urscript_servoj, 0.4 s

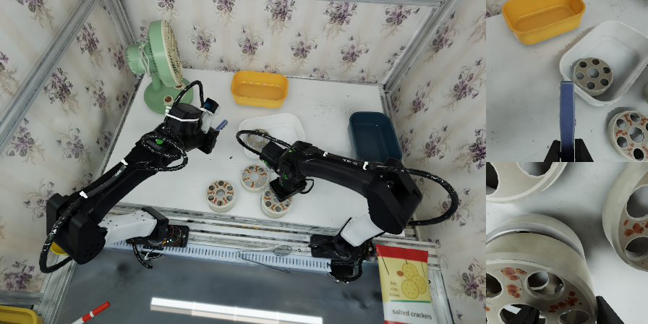R joints 50 90 57 -61 0 18, 152 -112 62, -2 -3 -100, 55 -84 1, 43. L joints -31 62 51 -27 2 0, 288 130 209, 66 -41 -63, -52 -85 0, 10. Camera -196 8 894, 49 3 -87, 7 -100 0
servoj([0.8683, 1.5703, 0.9992, -1.0584, 0.0044, 0.3151]) # right
rq_move(133) # right
servoj([-0.5438, 1.0867, 0.8815, -0.4716, 0.0380, 0.0066]) # left
rq_move(227) # left

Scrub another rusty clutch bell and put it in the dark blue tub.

servoj([0.6565, 1.6520, 1.3629, -1.3149, 0.0126, -0.0995]) # right
rq_move(255) # right
servoj([-0.6594, 1.1393, 0.9029, -0.4367, 0.0130, -0.0138]) # left
rq_move(255) # left
